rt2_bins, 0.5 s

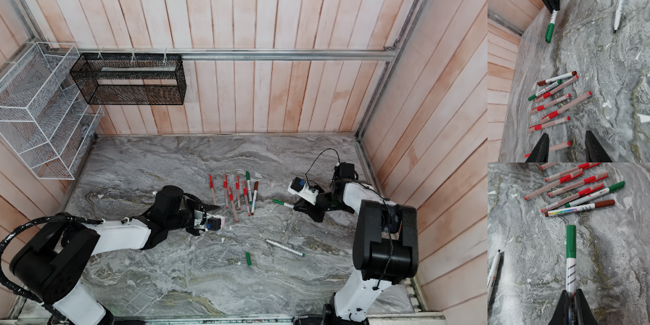R 348 -249 70, 28 64 -72, 92 -39 2, 9. L 320 18 84, 41 -76 -50, -73 5 -68, 36. Camera -129 -61 878, 64 -1 -77, -2 -100 0

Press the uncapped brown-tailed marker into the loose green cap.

0 150 104 105 130 128 121 255 128 128 128 128 128 127 157
